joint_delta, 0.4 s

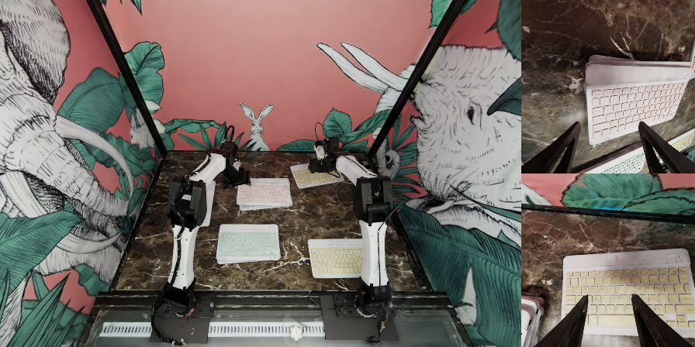R joints 7 135 111 -32 -8 -1, 586 -221 62, 54 18 -82, 18 -98 -10, 57. L joints -12 130 110 -57 16 -18, 464 138 69, 14 -33 -93, 2 -94 34, 78. Camera -132 60 869, 64 -1 -77, 0 -100 1

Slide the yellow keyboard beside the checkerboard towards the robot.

R479506462615502449499 L500500500500500500499
